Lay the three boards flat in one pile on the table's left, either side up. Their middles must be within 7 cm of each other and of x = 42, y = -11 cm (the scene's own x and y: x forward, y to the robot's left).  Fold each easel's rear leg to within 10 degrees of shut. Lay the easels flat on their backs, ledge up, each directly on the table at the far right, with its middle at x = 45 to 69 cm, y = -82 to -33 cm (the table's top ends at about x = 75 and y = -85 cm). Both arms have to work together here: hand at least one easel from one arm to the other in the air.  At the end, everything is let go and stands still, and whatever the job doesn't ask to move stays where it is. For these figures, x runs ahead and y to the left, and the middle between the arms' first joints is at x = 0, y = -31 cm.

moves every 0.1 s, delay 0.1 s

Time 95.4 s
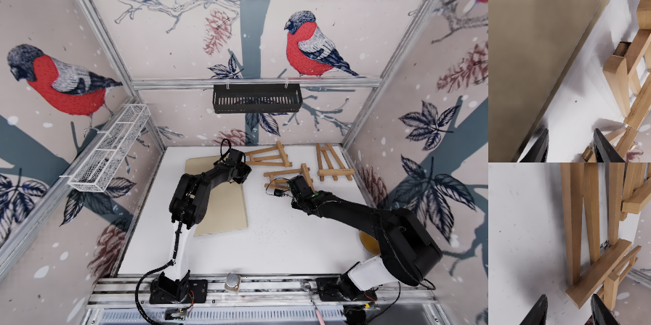C550 R563677356517575564521434572044 L501692390544580542554439558044

R502429512513499505500 L458398490517495498500
R499453511511498503500 L467401503522495497500
R498469510508498502500 L475407511525495496500
R498477509507498501500 L487426519524495496500
R498477510508498502500 L494442522521496497500
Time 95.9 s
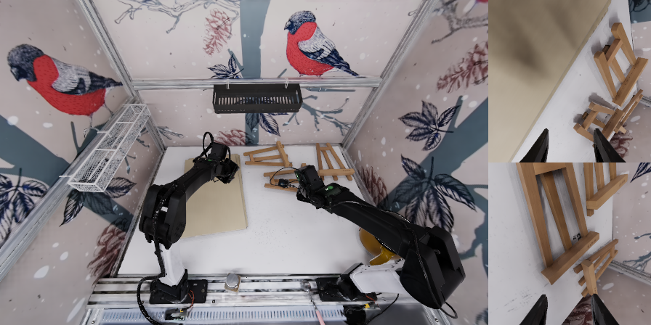C550 R564665356516572567524431569044 L489674381542579544552439559044

R497475511509498502500 L497450524520496498500
R496475511509498502500 L498450525521496498500
R496476511509498502500 L498449527522496497500
R496480510508499503500 L498448528522496497500
R498488507505500502500 L499450527521497497500
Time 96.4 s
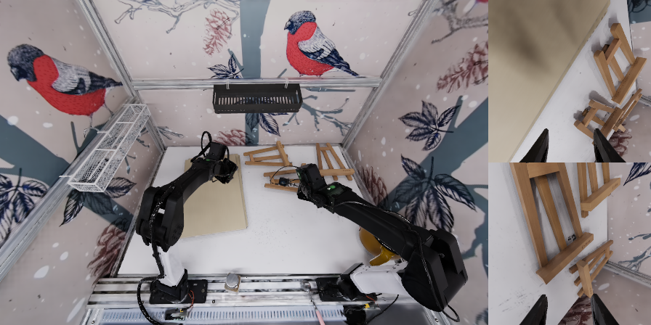C550 R564661357514570570523429566044 L488672380542579544552439560044

R499496503 L500456526520497497500
L501466524516498497500
L502477520512499497500
L503485515509499498500
L503491510506500498500
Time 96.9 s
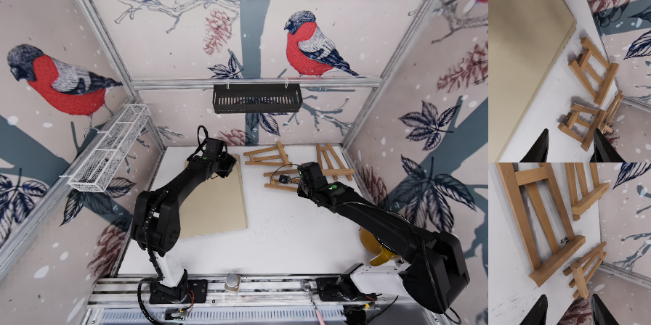C550 R563659359513567573524427564044 L487662385542572556550430552044

L503495506503500499500
L502498502
hold
L501503499
L501503499
